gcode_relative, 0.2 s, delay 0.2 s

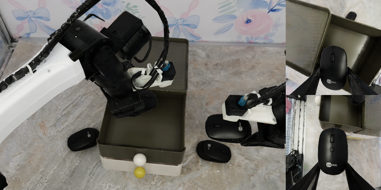R 216 -189 248, 15 48 -87, 98 1 18, 57. L 287 54 240, 25 -25 -93, -94 -29 -17, 60. Camera -111 11 778, 61 3 -79, 4 -100 -1

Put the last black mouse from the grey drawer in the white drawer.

T1 G91 G1 X0.1 Y-0.1 Z-2.6 A-0.3 B0.4 C0.0 S51.6
T2 G91 G1 X-3.0 Y1.0 Z0.9 A-0.1 B-0.1 C0.2 S54.7
